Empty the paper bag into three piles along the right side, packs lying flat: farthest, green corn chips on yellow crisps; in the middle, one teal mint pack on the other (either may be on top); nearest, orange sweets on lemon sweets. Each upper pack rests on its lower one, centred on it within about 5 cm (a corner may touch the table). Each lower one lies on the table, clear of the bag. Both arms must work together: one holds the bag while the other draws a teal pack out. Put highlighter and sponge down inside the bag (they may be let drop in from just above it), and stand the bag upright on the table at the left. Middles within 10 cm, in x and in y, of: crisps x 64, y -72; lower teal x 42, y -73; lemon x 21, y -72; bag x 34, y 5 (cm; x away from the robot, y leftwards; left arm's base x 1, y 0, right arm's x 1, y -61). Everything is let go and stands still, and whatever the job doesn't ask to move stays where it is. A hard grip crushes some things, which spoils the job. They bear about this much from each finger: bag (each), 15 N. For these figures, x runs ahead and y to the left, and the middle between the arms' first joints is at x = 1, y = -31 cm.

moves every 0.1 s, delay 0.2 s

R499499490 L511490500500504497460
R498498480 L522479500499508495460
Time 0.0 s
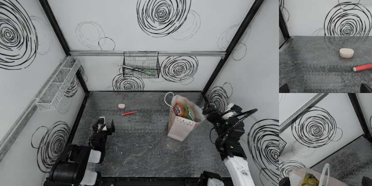C548 R604646351508511599582556488093 L438696356495517598600503505093

R497497471 L531468500500511493460
R498498477 L526473502500510494474
R498501479498500499500 L526484501496510493484
R496502479496499499500 L529490500493511493500
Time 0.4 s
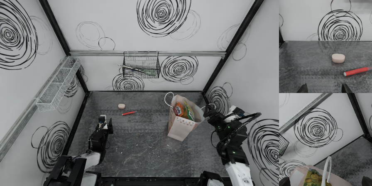C548 R603643345508508599582556489093 L444687356502514599600500498039

R495502476495499498500 L535479499494513492500
R496499481496499498500 L527477500497510493500
R493489487496498495500 L526477500497510493500
R491481494495497492500 L529481499496511493500
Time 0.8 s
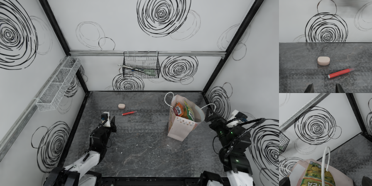C548 R602644339508511599582555488093 L453681356514516598599493487029

R488478496494496490500 L535474499497513492500
R491484497495497491500 L528475499499510493500
R492489497493499491500 L528473499499510492500
R493491496492500491500 L531474499498511492500
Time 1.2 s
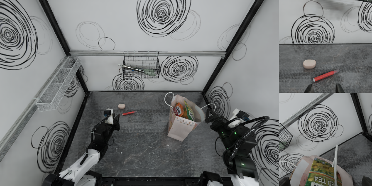C548 R599638336504514599586551490093 L462675356525518595596487477029

R490487496491499490500 L537468500499513491500
R495488496494501492500 L528473500500510492500
R496491495493501491500 L529477501499510492500
R495494494492501491500 L533481501498511492500
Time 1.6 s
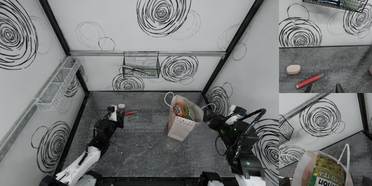C548 R594635336501521598589544490093 L471667356536516592592480467029

R492491493491500490500 L541476502498513492500
R495492494493501492500 L532477502500510493500
R497493493493501491500 L531477502500509493500
R497495492492502491500 L534479503499510492500
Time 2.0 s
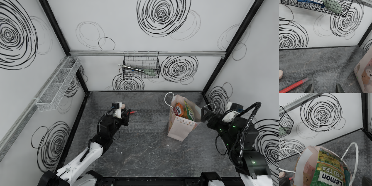C548 R590632335499528596592537490093 L481662357547515587587473458029

R493493491492501490500 L542476504499512491500
R497494493494501491500 L533478502500510492500
R500495492494502490500 L533479502500509492500
R500495491494502490500 L535478503501510492500
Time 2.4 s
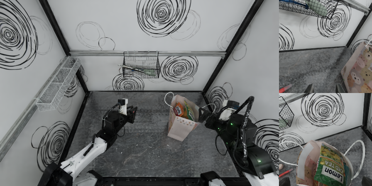C548 R585630333498535594595529491093 L492658358556514582580467450029

R495492490494501489500 L544476505501511491500
R498493492496502491500 L534478503502509492500
R501494491496503489500 L533476503502509491500
R501494491496503488500 L535474504503510490500
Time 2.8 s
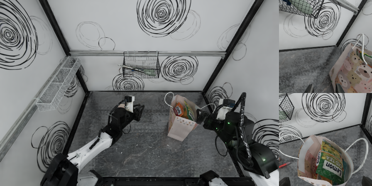C548 R581628331498541591598520493093 L505655359565513575573461443029

R498490489496502487500 L543471506503511489500
R502491492498503490500 L535476503503509491500
R504492492499504490500 L533476501503509492500
R505492492499504490500 L531476502503509492500
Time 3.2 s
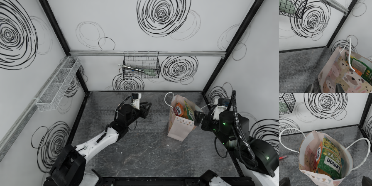C548 R578626329500545590599509495093 L516652361572509569565456438029

R502489492500503491500 L532475503503509491500
R503490493501504492500 L530479502502508492500
R505492494501504493500 L524481501502507493500
R507493495501504495500 L517482500502505494500
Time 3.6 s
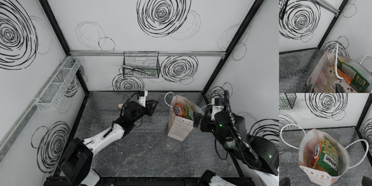C548 R576624327503546589600502496093 L524649362577506564559453434029

R506490496502504495500 L511484500503504495500
R504489495503503494500 L506486499503502496500
R502489495503503494500 L505487500503502496500
R503489495503503494500 L504487500503502497500
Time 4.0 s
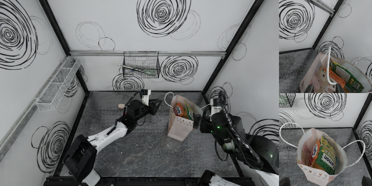C548 R576623326505545589600496497093 L528648363579504561555451432029

R504489495503504494500 L504488500503502497500
R504489495503503494500 L504488500503501497500
R506490496503504495500 L503490500502501497500
R508492498502504496500 L502493499
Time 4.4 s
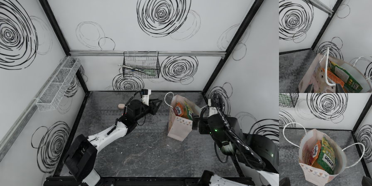C548 R573621324505544590600491499093 L529647363580503560553451431029

R508494499502504498500 L501497500
R507495499502504499500
R507495499502503499500
R506495499502503499500
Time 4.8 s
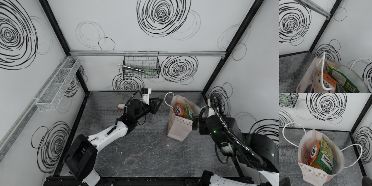C548 R573620324507543590599487498093 L529645363580500560552451430029

R505495500502503499500
R503496500
R502499500
hold
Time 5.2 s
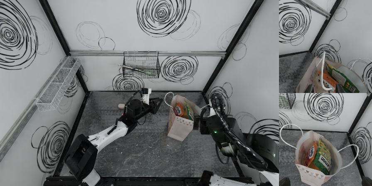C548 R575619323510542590599487496093 L529645363580500560552451430029

hold
hold
hold
L511501509
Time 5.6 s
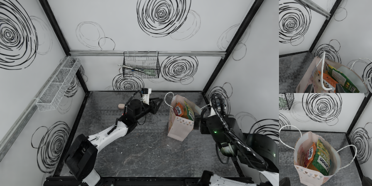C548 R575618323511541591599486494093 L529645363580500560552451430029

L521502518501501500500
L528503523
L528506522
L517503513
L514500512
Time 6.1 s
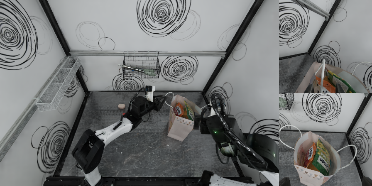C548 R575618323511541591599486494093 L538645369581499558550451429029

L513501512
L515503514
L510509510498498502500
L507512509497498503500
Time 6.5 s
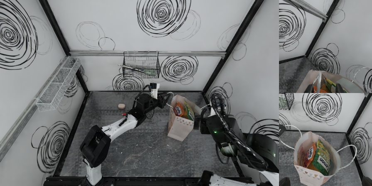C548 R575618323511541591599486494093 L543643372582496557548451427029

L506510509497498503500
L506507510498498502500
L506507509498498502500
L506509508498498502500
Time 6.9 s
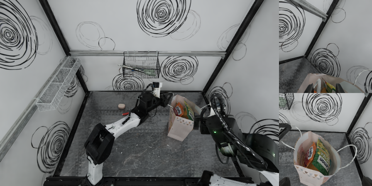C548 R575619324511541590599486494093 L546643374582497557548451427029

L506509509498498502500
L505509508498498503500
L503509506498498503495
L501509505498498503495
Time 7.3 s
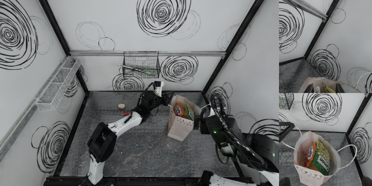C548 R575619324511541590599486494093 L549643376582496557548451427029

L500509504498498502494
L500509504498498502494
L499509504498498502494
L499508504498498502494
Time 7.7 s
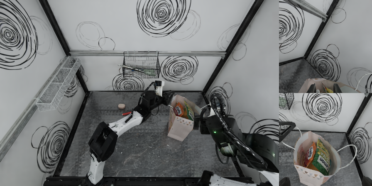C548 R575619324511541590599486494093 L549643376582497557548451427022

L499507503498498502494
L500505502499498501494
L500502501499499501495
L500501501500500501495
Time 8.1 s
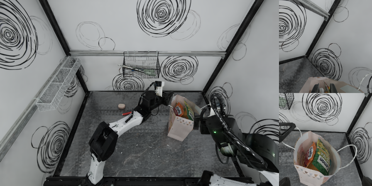C548 R575619324511541590599486494093 L549645377581499558550451429013

L500500500500500500495
L500499500501500500495
hold
hold
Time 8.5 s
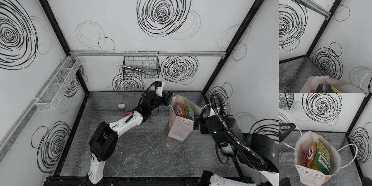C548 R575619324511541590599486494093 L549646377581500558551451429005

hold
L499499501499500499507
R499500500500499501460 L494489498
R499500500500499501460 L489479496
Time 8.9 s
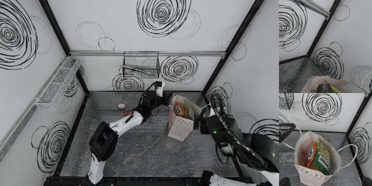C548 R575619324511541590599486494093 L549646377581500558551452428004

R489503507496498497467 L477477489499495499500
R480506514493497494487 L465475482499490498500
R479505515493497493494 L462475480500489498500
R477509516491497491500 L459474478502488497500
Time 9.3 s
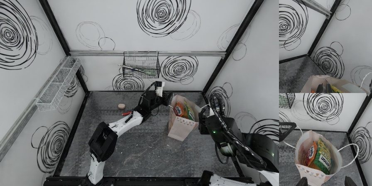C548 R573619324510543590599486496045 L547646377580502560554452431004

R480510514491497491500 L457474476503487496500
R485505511492497493500 L458473477504487496500
R485506512492497493500 L456472477505486496500
R483509514490497492500 L455471477506485495500
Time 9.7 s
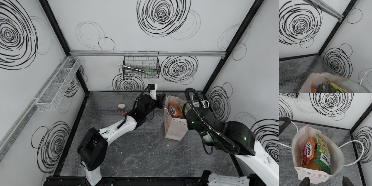C548 R563624331511551585597476502042 L536646372570506571564451441004

R483510514491497492500 L456471478506485495500
R482514515490496491500 L453470478506484495500
R483516514489496491500 L451470479507483495500
R485513513490496492500 L453469481507484494500
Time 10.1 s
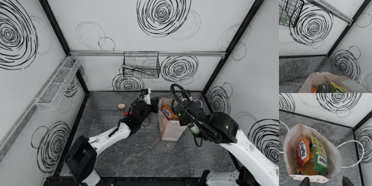C548 R556627336512557581595470507042 L525647366560507580572452450004

R482516515489496491500 L455474481507486494500
R480521517488495490500 L458479482507488494500
R485516514490496492500 L465479486507490494500
R485520514490496491500 L472485489507493494500
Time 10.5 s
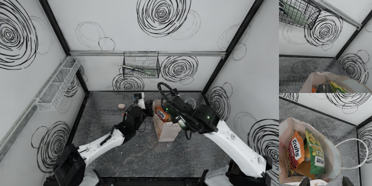C548 R549633341514565575592464514042 L515647361550508587578453459004

R484521515489495491500 L478490491507496495500
R487517513491496493500 L481491492507497495500
R486521514490496492500 L486490493506499496500
R488521512490496492500 L491489494505500497500
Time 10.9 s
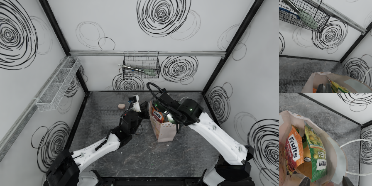C548 R542640347516571569588458522042 L508647358544505590580453464004

R487519513491495493500 L493489494504500498500
R493514509493497494500 L493489494504500498500
R496512507494497494500 L493489494504500498500
R496509506495497495500 L493489494504500498500
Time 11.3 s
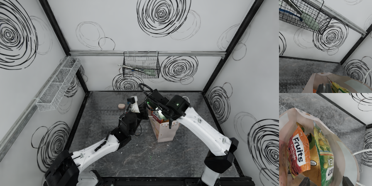C548 R536647351518575563584455530042 L507648358543503590580452464004

R496508506495497495500 L494489495503501498500
R497509506495497495500 L497488497503501498500
R498509506495498495500 L499488498503501498500
R499508505496498495500 L500489499503501498500
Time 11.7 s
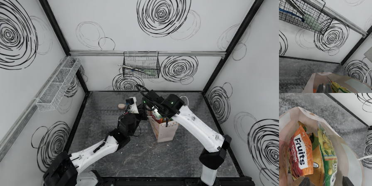C548 R533650353518577561582454534042 L505648357542503591580452465004

R499507505496498496500 L500489499503501498500
R500508504496498496500 L500489499503501498500
R500507504496499496500 L500490499503501498500
R501505504497499497500 L500490499502501497500
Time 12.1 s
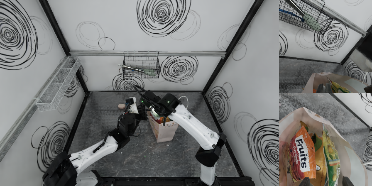C548 R531652354519578559580453537042 L505648357542503591580453464004

R503503503498500497500 L500491499502500497500
R505502502498500497500 L500492500502500497500
R505502501498500498500 L500493500502500497500
R505502501498500498500 L500493500502500498500
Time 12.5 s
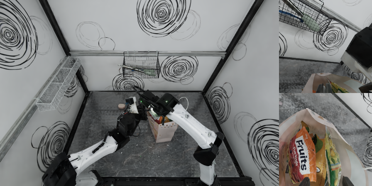C548 R530653355519579558579452538042 L505647357543502590580453463004

R505502501498500498500 L500493500502500498500
R504501501 L499494500
R502501501 L499494500
L499494500
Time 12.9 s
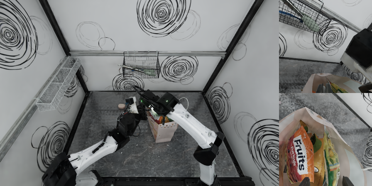C548 R531653355520579558579452539042 L505647357543502590580453463004

L499496500
L499497500
L499497500
L499497501
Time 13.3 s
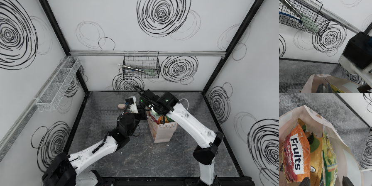C548 R531653355520580557578452540042 L505646357543501590580453462004

L499497500
L499497500
L499497500
L499497500
L499498500
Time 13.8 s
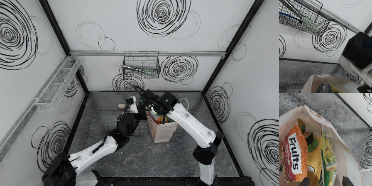C548 R531653355520580557578452540042 L505646357543501590580453462004

L499498500
hold
hold
hold
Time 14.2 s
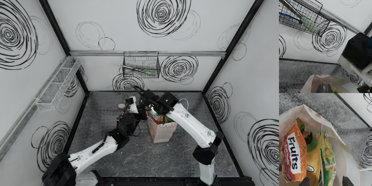C548 R531653355520580557578452540042 L505646357543501590580453462004

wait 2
R503511508
R506521515
R506521515
R505513515502499503500
R501503513505498506500
R501503511505498505500
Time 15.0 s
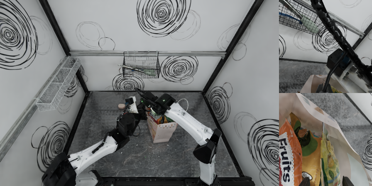C548 R534662359525581553577450540042 L505646357543501590580453462004

R501497507505498505500
R500495506505498505500
R501496504504499504500
R502498504503499504500
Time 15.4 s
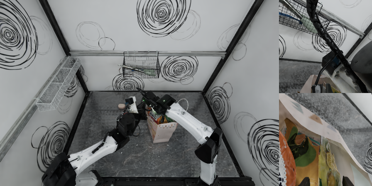C548 R535666363523581555577451540042 L505646357543501590580453462004

R502499504502499503500
R502500502502499503500
R502499501501499502500
R501498499501499502495
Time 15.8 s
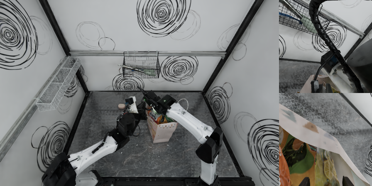C548 R535668366522580556578451539042 L505646357543501590580453462004

R501497498501499502495
R501496498501499502494
R501496498502499502494
R501495498502500502494
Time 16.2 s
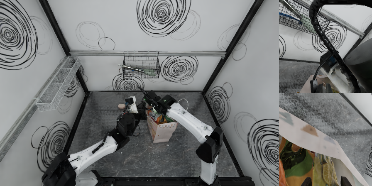C548 R535669366521580556578452540036 L505646357543500590580453462004

R502495497502500502494
R502495497501500501494
R502495497501500501494
R502497498500500500494
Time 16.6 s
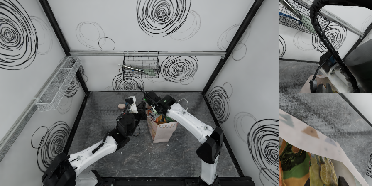C548 R535669367520580557578452540030 L505646357543500590579453462004

R502500498500500500494
R501501499499500500494
R501502499499500500494
R500503500499500500494
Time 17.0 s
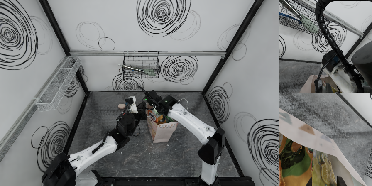C548 R535668366519579558578452540026 L505646357543500590579453462004

R499503500499500500494
R499503500499500500494
R499503500499500501494
R498503501500501501494
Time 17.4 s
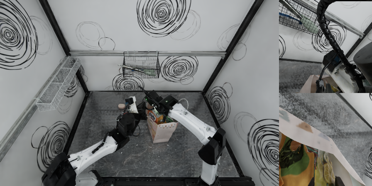C548 R536667366520579558578452540022 L505646357543500590579453462004

R498503501500501501494
R499503501500501501494
R501503501500501500495
R502503501500501499495
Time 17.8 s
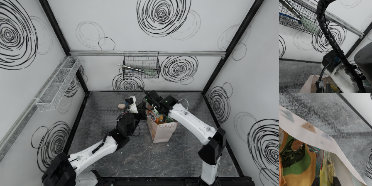C548 R535667366518580558578453541015 L505646357543500590579453462004

R502502501500501499495
R502502501500501499495
R502502501500501499507
R502502501
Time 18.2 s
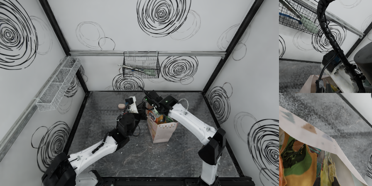C548 R535668366518580558579453540012 L505646357544500590579453462004

R502502501
R502502501
R497488498499497500500
R492474494498493502500
R487461491498489503500
R484450489500485505500
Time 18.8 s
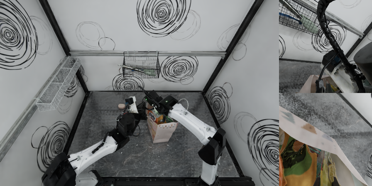C548 R535667366518580557579453541011 L505645357544500590579452462004

R483445486503483506500 L500502501
R483444485506482506500 L501504500
R486441482509483507500 L502504500
R488434479513484509500 L502504500
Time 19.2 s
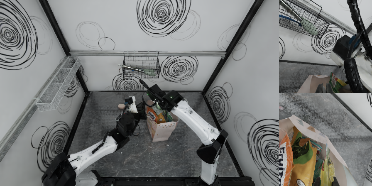C548 R532656364509581558578458547011 L505644357543499590579452462005

R496427475519487512500 L502504500
R505419472524491514500 L502504500
R505432479521493512500 L502504500
R509437480524498511500 L502504500
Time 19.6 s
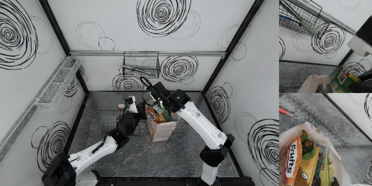C548 R530645359499578563576460551011 L505644357543499590579452462005

R513445479526502509500 L501503500
R519451475527504509500 L501504500
R525444474529506512500 L501503500
R528444479527507513500 L501503500
